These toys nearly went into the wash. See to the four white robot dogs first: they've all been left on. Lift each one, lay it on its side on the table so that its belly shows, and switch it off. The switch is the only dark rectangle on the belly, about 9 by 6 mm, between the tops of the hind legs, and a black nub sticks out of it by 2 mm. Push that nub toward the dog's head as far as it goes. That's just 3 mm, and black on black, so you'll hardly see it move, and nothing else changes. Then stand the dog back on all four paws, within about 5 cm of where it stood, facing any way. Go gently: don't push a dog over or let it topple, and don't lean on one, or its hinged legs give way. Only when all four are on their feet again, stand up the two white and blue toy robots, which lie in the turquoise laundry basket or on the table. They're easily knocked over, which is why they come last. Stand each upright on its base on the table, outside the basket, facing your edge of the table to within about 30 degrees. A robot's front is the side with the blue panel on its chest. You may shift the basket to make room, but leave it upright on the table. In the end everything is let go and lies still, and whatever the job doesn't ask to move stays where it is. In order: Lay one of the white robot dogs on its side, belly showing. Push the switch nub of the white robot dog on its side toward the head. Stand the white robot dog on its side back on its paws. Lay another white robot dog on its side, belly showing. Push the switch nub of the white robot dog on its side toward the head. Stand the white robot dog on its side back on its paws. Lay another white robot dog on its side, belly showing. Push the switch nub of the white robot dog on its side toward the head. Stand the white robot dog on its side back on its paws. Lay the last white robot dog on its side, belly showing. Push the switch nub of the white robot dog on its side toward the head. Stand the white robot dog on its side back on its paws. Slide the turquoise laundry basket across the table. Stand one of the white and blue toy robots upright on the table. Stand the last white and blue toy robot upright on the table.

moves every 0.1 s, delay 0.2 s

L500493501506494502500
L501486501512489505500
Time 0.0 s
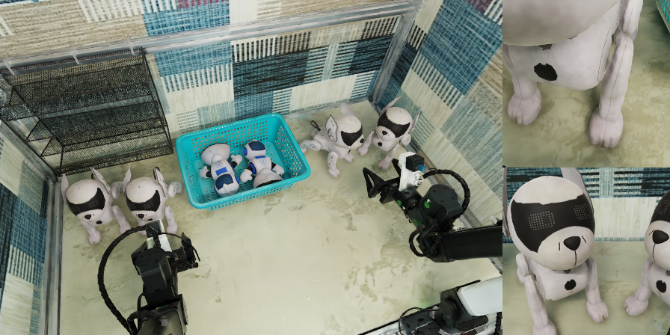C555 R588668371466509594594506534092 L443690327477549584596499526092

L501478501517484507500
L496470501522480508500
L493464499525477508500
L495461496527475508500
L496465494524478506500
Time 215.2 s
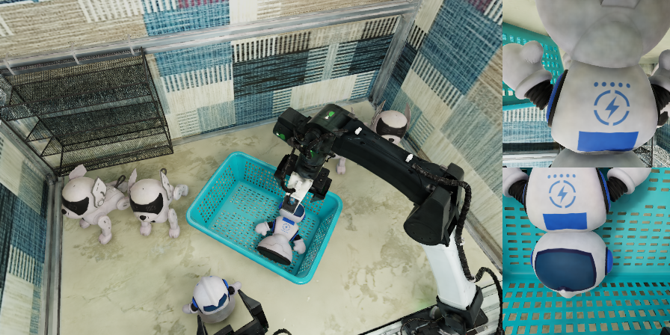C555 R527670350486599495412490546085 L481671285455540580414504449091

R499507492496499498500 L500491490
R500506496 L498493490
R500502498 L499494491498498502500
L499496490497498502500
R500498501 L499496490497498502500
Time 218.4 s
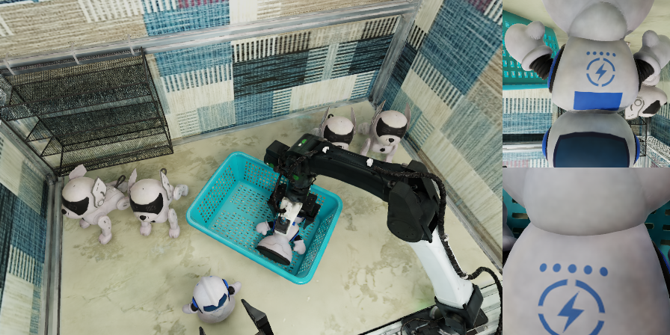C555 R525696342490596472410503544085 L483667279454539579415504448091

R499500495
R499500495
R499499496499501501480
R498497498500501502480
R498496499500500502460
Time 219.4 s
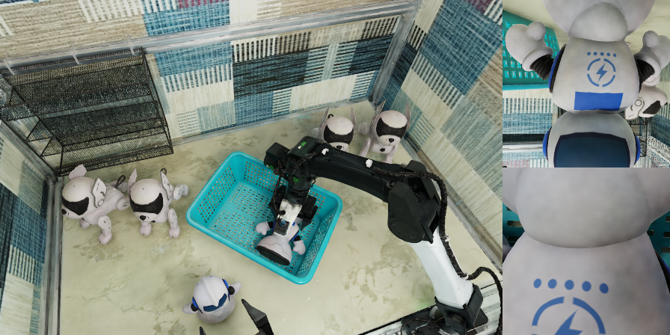C555 R524696342489595472411503545074 L483667279454539580414504448091

R505484496
R505490495
R503490497
R502490498
R501491499
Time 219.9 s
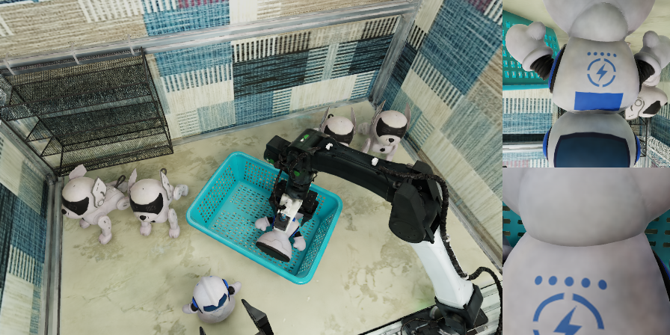C555 R524691342488595472411502545074 L483667279454539580414504448091

R500493500
R500495499
R500497500
R499497500
hold
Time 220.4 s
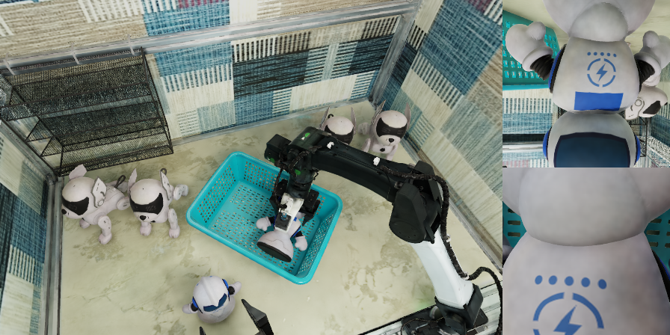C555 R524689341489595471411503545074 L483667279454539580414504448091

hold
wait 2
R499485502505500501490
R499469503510500501490
R503448504517499501490
R508434504524498500490
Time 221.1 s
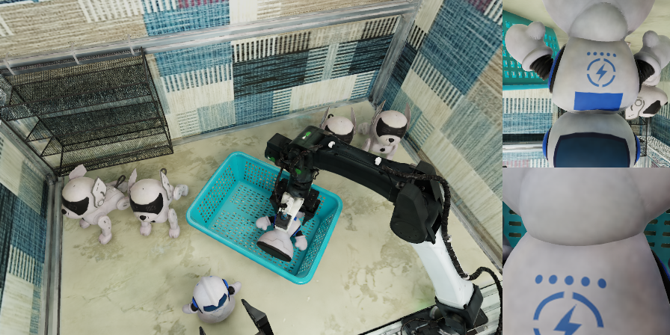C555 R524687341488595472411502545074 L483667279454539580414504448091

R519433502527497498490
R527439501529497495490
R536452501529497492490
R542464501529497490490
R544479501527497488490
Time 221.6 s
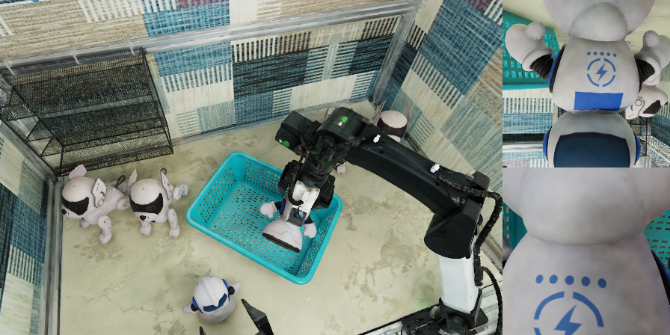C555 R527658338482598499409483538074 L483667279454539580414504448091

R541485503527497488490
R532490507524497491490
R530493509526497492490
R530494509528496492490
R522497511525497493490
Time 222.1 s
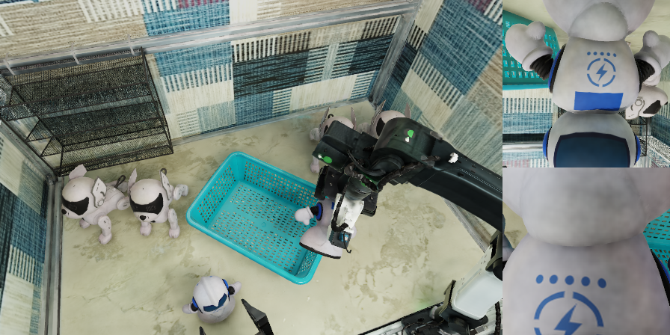C555 R545645330490597523406484529074 L483667279454539580414504448091

R521498512528497494490
R522501513531497494490
R526510511534497492490
R526509512536497493490
R522512516538498494490
